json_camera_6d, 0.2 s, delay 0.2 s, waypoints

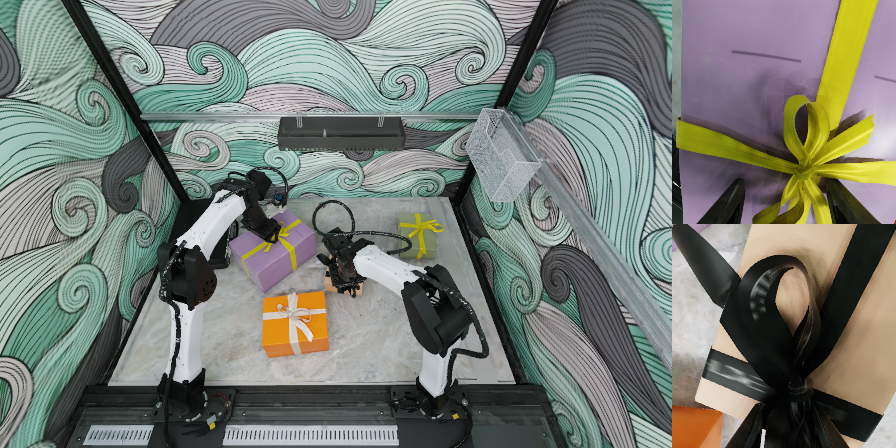R 28 175 912, -7 41 91, 98 -16 15, 36. L -224 37 942, 11 52 85, 81 45 -38, 58. Camera 882, 0 -65 -76
{"right": {"position": [0.028, 0.175, 0.912], "rotation": [-0.210, -0.899, 0.385, 0.975, -0.164, 0.148], "gripper": 0.036}, "left": {"position": [-0.224, 0.037, 0.942], "rotation": [0.574, -0.730, 0.372, 0.812, 0.447, -0.375], "gripper": 0.058}}

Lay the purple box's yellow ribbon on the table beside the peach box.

{"right": {"position": [0.033, 0.181, 0.913], "rotation": [-0.215, -0.887, 0.408, 0.975, -0.174, 0.136], "gripper": 0.029}, "left": {"position": [-0.225, 0.043, 0.943], "rotation": [0.575, -0.715, 0.397, 0.812, 0.440, -0.383], "gripper": 0.051}}
